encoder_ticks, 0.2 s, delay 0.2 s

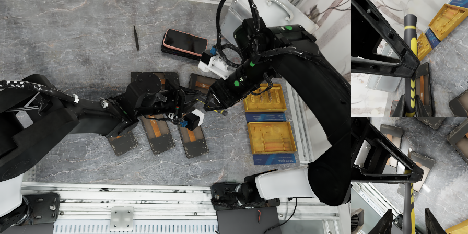R joints 10 88 72 -77 -23 -23, 232 -195 145, -15 36 -92, 50 -77 -39, 42. L joints -53 118 55 50 20 63, 271 -160 113, 25 -94 -22, -55 5 -84, 13. Camera -8 10 707, 34 -17 -93, -6 -99 15
2157,3054,2862,1170,1789,1789,42,1446,3386,2677,2613,2277,2769,13

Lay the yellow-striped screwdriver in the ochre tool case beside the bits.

2164,3032,2841,1181,1817,1782,42,1444,3387,2674,2622,2273,2832,0
